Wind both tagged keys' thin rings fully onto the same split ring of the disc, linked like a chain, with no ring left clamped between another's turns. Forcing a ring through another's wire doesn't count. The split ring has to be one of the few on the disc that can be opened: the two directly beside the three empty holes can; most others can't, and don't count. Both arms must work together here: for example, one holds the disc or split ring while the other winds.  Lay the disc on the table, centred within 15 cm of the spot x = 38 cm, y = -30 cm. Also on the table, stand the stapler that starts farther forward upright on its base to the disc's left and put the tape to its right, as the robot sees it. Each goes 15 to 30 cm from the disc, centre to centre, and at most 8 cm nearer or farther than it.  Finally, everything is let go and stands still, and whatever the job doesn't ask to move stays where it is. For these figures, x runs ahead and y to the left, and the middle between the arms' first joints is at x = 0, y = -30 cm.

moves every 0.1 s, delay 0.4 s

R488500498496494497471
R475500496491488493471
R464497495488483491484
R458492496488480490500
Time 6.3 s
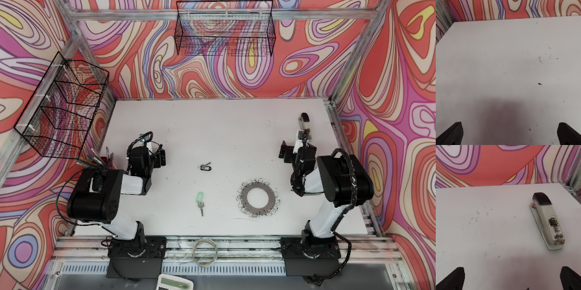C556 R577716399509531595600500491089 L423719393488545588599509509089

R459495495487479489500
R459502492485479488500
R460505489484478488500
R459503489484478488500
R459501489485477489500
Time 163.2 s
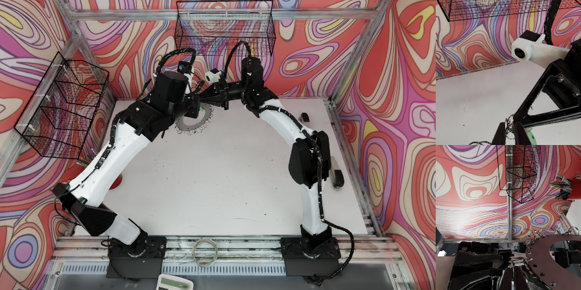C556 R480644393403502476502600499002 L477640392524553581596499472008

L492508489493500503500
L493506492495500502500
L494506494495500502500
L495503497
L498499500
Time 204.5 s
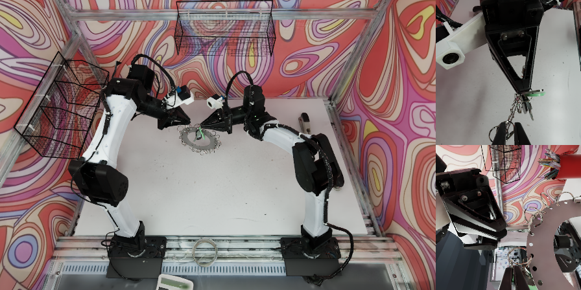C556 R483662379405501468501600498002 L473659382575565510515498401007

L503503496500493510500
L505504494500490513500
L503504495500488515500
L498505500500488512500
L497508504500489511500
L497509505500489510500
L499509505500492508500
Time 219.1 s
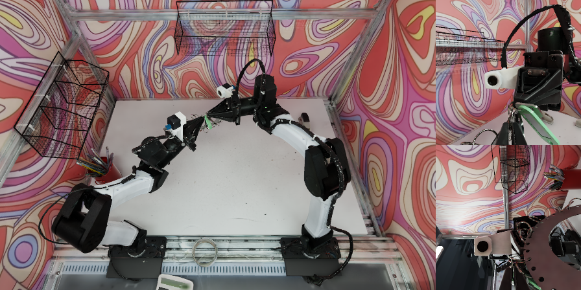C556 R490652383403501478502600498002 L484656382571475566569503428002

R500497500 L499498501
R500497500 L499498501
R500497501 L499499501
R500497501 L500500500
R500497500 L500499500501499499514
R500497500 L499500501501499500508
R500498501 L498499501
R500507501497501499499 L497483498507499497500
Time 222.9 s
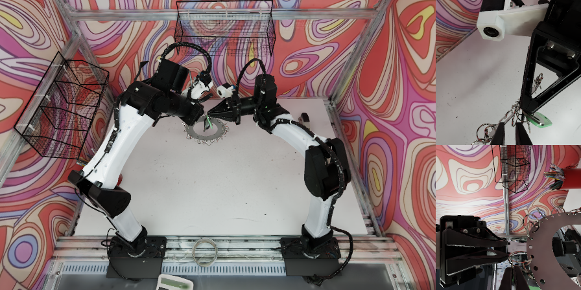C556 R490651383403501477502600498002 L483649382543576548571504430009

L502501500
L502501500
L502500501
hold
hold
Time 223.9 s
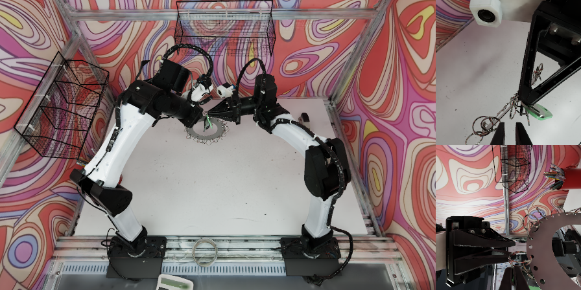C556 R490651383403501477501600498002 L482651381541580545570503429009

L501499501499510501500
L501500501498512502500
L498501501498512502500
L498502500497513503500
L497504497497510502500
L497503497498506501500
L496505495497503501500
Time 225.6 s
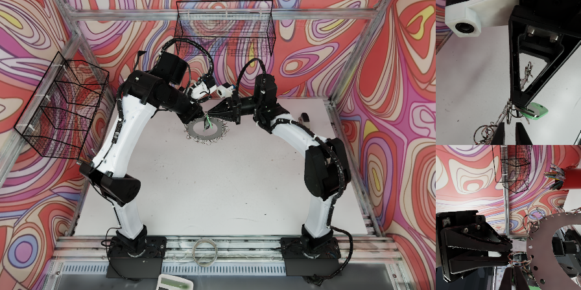C556 R490651383403501477501600498002 L484650382548581534555503416009

L500503502
L500502503
L501502503
L501502504
L502501504
L503499505503500499500
L503498505503500499500
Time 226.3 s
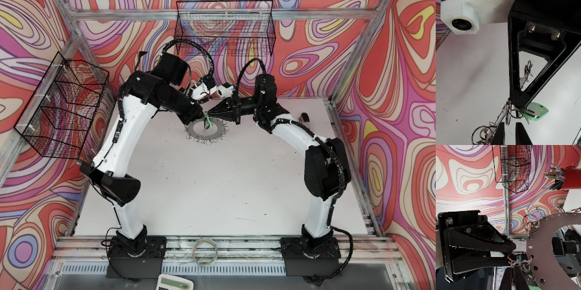C556 R490651383403501477501600499002 L484651381547582533554502416009

L502497504503500499500
L502494503504500498500
L502494503503500498500
L501494503503500499500
L501491502504500498500
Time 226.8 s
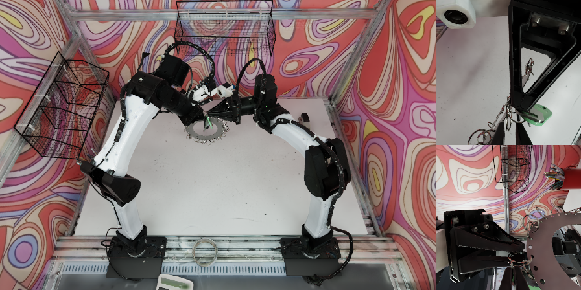C556 R490651383403501477501600499002 L484653382546583531554501416009

L501491502504500498500
L501492502503500499500
L500493500
L500493500
L500495500
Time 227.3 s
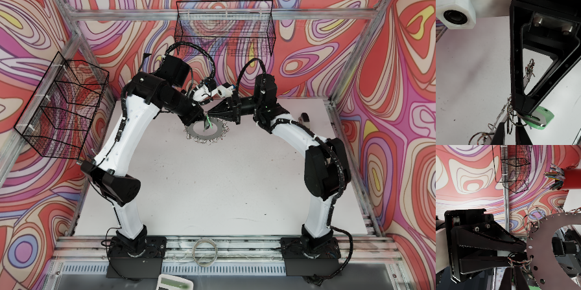C556 R490651383403501477501600499002 L484654382547583531554501416009

L500496500
L500497500
hold
hold
hold
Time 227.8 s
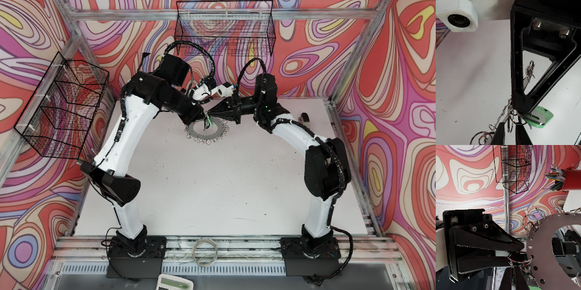C556 R490651383403501478501600499002 L484653383547582533554502416009

hold
L500501501
hold
hold
L499501501500499500491
L500501501500499500491
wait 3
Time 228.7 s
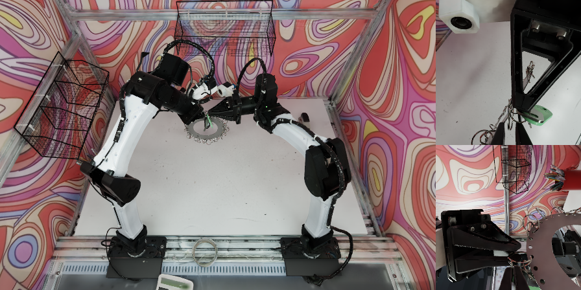C556 R490651384402501478501600499002 L484652383547581533555503416006

hold
hold
hold
hold
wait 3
R500500500 L500500501502499497498
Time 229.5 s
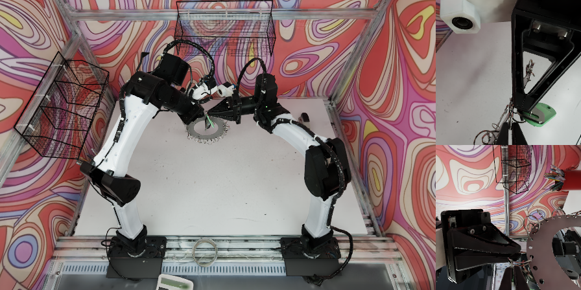C556 R490651384402501478501600499002 L484652383547581534555503416003

R501499500500501500499 L500500501504498494498
R501497501 L502498501507496491498
R503494502501502501499 L503496502508496488498
R505492504501503501499 L505494504509495487498
R506490506501504501499 L507492506509494485498
R507488506502505501499 L508490507510493484498
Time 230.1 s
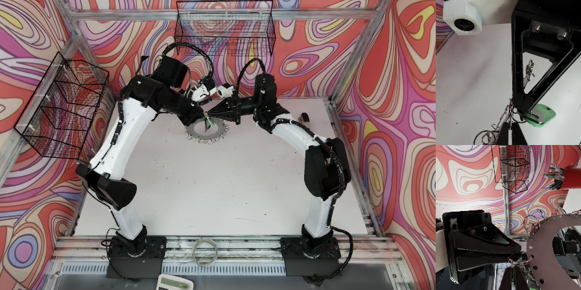C556 R490651383403501477502600497002 L484653382549579536556504417003

R508486507502505501499 L508488507511492483498
R508484507503506501499 L509486508512491483498
R509481507503506501499 L509483509514490483498
R510478508504507502499 L510480510516489483498
R511475508505507502499 L510478510517489482498
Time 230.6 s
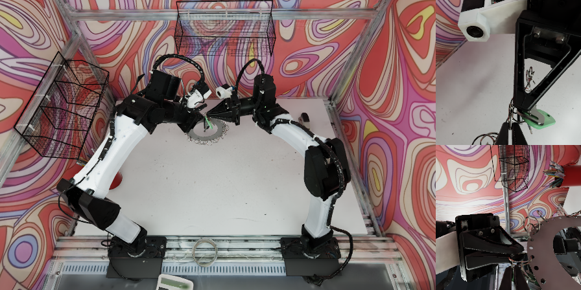C556 R489652383403501477503600496002 L484654381555568548562504422003

R511473508506508503499 L511476510518489482498
R512470508506508503499 L511474510519489482498
R512468508506509503499 L512473510521489482498
R512467508506509502499 L512471510522489482498
R512466508506510502499 L511471509522489482498
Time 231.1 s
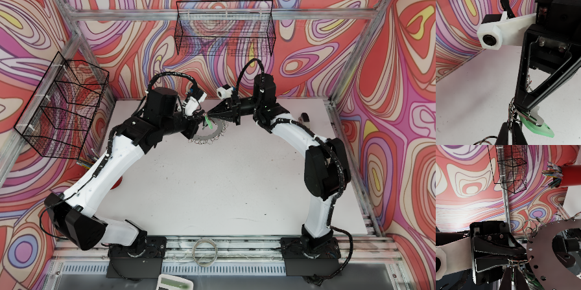C556 R490652383403502478504600493002 L484654382557552563573504431003

R512466508506510502499 L511471509522489483498
R511467508505511502499 L511473508522489483498
R510467508505511502499 L510474507522488484498
R510468508505511503499 L509475506522489485498
R510467508506511503499 L509475505522489486498
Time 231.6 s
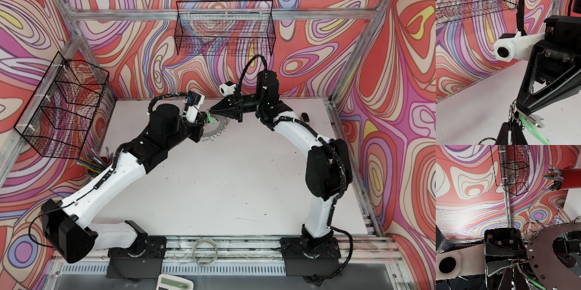C556 R492649385402502480504600494002 L487652384553529579582505443003

R510468509506511503499 L509476506522490487498
R510469509505510502499 L509477505522490488498
R509470508504510502499 L509478504522491489498
R509471507504510502499 L509479502522492490498
R508473505503509502499 L509481501521493491498
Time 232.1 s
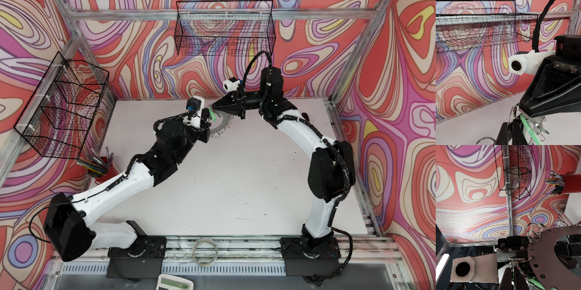C556 R494645386401502484503600494002 L489648385543503590590505457003

R507474504502508501499 L509483500521493492498
R507475503501508501499 L508484499520494494498
R507476501501507501499 L508485498520495495498
R507478499500506501499 L508487496519497496498
R507478498501504501499 L509489496518498497498
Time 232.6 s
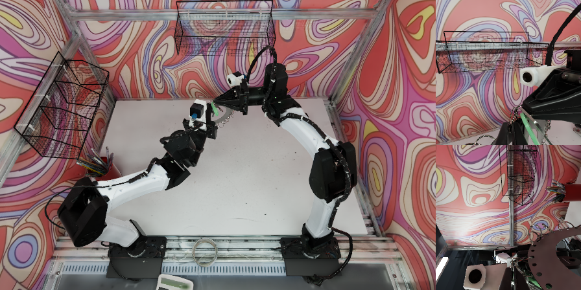C556 R496642389401502490502600498002 L491645388530479593595503470003

R506480497500503501499 L509490495514500498498
R506481496 L509491494510501499498
R506482496501502501499 L509492494506502500498
R506482496501503501499 L509492494505503500498
R506483497501503501499 L509493495504503500498
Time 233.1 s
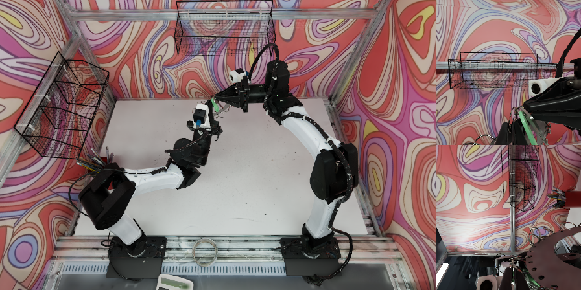C556 R496640391400502495502600498002 L491643389520460589598501479003

R506485498501503501499 L509494496504503500498
R505487500502502502499 L508496498503503501498
R503489501502502502499 L508499500502503501498
R502492501 L507501501
R502494501503501501499 L507503501
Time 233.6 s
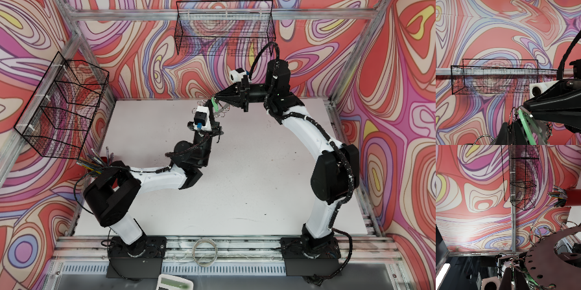C556 R496638389400502495503600497002 L491641388518455588598502480003

R502495501503501501499 L506503501499502502498
R501496502503501501499 L506505501499502503498
R501497502 L506506501498501503498
R501498502 L505507501498501503498
R501498502 L505506501498501503498
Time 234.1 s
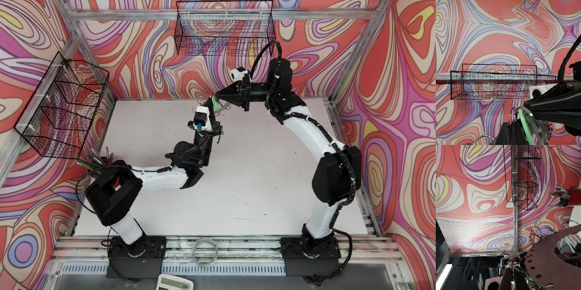C556 R497636389400502495502600496002 L492639388518452586598501480003

R500499502 L505507501498501503498
R500498501 L505507501498501503498
R500499502 L505507501498501503498
R500499502 L505507501498501503498
L504507501498501503498
L504506501498501502498
L504506501498501502498
L504506501498501502498
L504507501498501503498
L504507501498501503498
R498500502 L504507501498501503498
R498499502 L504507501498501503498
R497500503 L504507501498501503498
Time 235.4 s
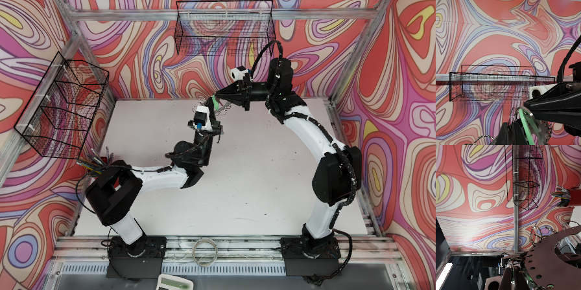C556 R497635389400501495502600497002 L492639388519451585598500479003

R496500503 L504507501498500503498
R496500503 L504507501498500503498
R496500503 L504507501498500503498
R496500503 L504507501498500503498
R496500503 L504508501498500503498
R496500503 L504508501498500503498
R497501504 L504508501498500503498
R498501505 L504509501498500503498
R498502504 L504510501497500503498
R499502504 L505510501497501504498
R500503504 L505510501497501504498
R500503504 L506510501497501504498
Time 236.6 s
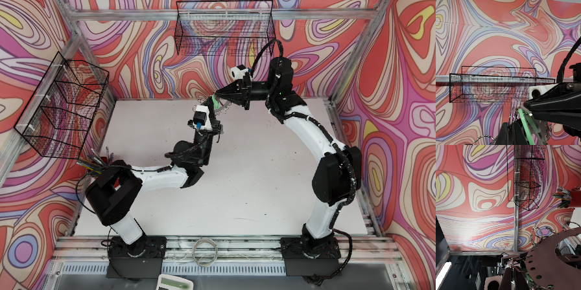C556 R497634389400501495501600499002 L492638388518451585598500479003

R500502503 L506510501497501504498
R499502503 L506510500497501504498
R499502503 L506510500497501504498
R500502503 L506510500497501504498
R500502503 L506510500497501504498
R500502502 L506510500498501504498
R500502502 L506510500498501504498
R500502502 L506510500498501504498
R500502502 L506509500498501504498
R500502502 L506509500498501504498
R500502502 L506509500498501504498
R500502501 L506509500498501504498
R500502501 L506509500498501504498
R499502501 L506509500498501504498
R500502501 L506509500498501504498
R499503501499500500499 L505510499498503504498
R499503500499499500499 L505511499498505504498
R498504499499497500499 L504512499498508505498
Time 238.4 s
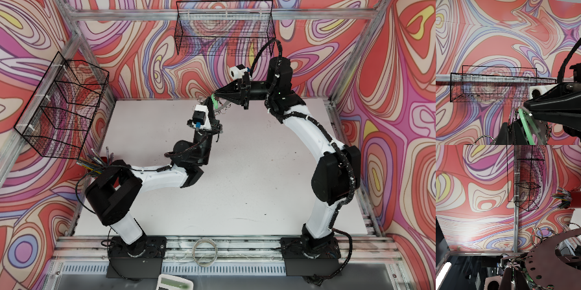C556 R496634389400501496501600499002 L491638388518451585598499479003

R498505498499496500499 L503512497498511505498
R499504495499494500499 L503511495498514504498
R499502493500493500499 L504509493499516503498
R500501491500492500499 L505507492500517503498
R500501489501490500499 L505507492500518502498
R501500488501489501499 L505506490500519502498
R501500486501488501499 L505506489500519502498
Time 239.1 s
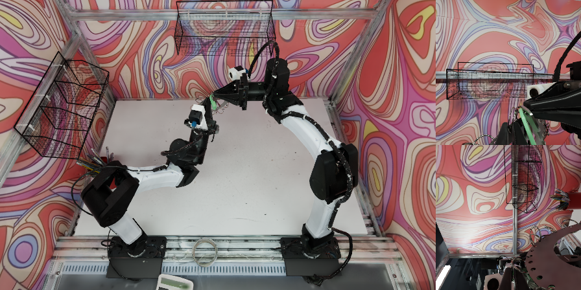C556 R495637391400502496502600497002 L490641390524453585596501473003

R502500485501487501499 L505505488500520502498
R502499484502487501499 L505505488501520501498
R502499483502487501499 L505504488501520501498
R502499482502486500499 L504504488501519501498
R502498481502486500499 L504503487501518501498
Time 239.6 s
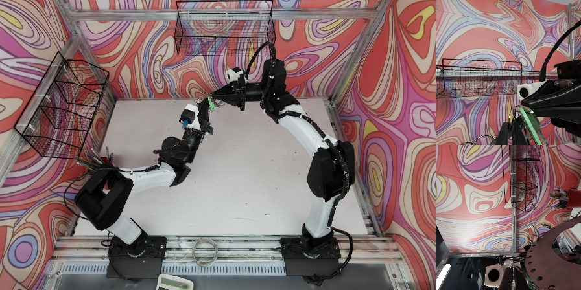C556 R493639391400502494502600496002 L488643390537454580591502459003

R503498480502485501499 L504502486501518500498
R503499479501485501499 L504503485501517501498
R503499479501485500499 L504503486501516501498
R504499480501486500499 L504503487501513501498
R504498480501488500499 L504501487501510501498
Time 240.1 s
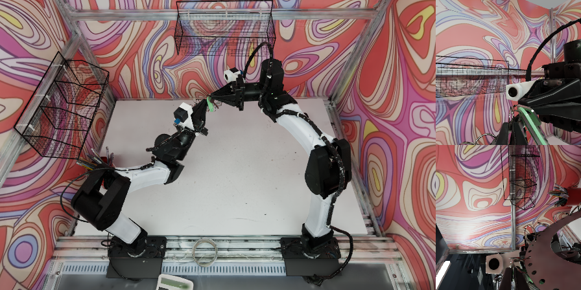C556 R492640392401501490502600497002 L487644391550454574583502445003

R505498480501488500499 L505502488501508501498
R505498481501489500499 L505502488501506501498
R505498481501489500499 L505502488502506501498
R505498482501490500499 L504502490501505501498
R504498484500491500499 L504502491501504501498
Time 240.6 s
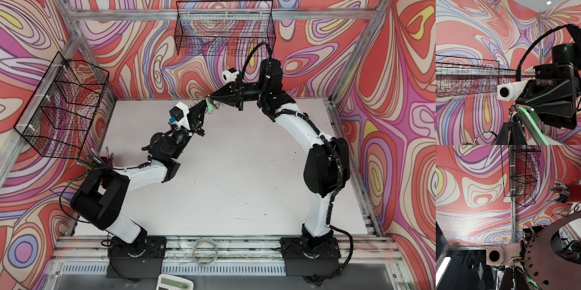C556 R492640392401501487501600497002 L487644390557454568577501437003

R504498486500492500499 L504502493500504501498
R503498489500494500499 L503502496
R503498491500495500499 L503502498
R502499493500496500499 L502502500
R501498494 L501502501
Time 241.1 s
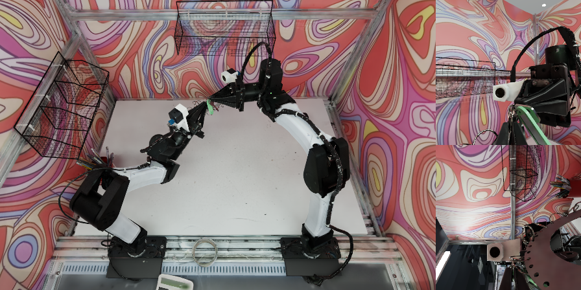C556 R492640389402501482501600498002 L487644388559453565575503434003

R500499494 L500502501
R500498496 L500502502
R501498497 L500502502
R501499498 L499502502
R501499498 L499502502
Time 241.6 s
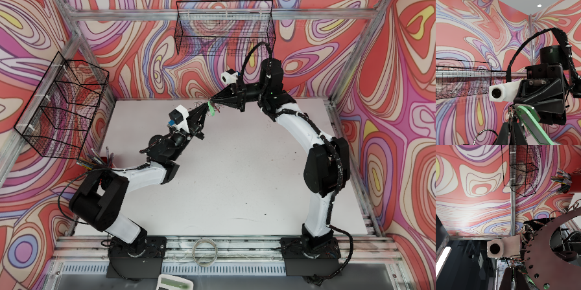C556 R493640388402501479501600498002 L488644387561453563573504432003

R500499498 L499502502
L499502502
L499502502
L499502502
L499501502
L499501502
L499501503
L499501503499498500514
L499501503499498500508
L498501503
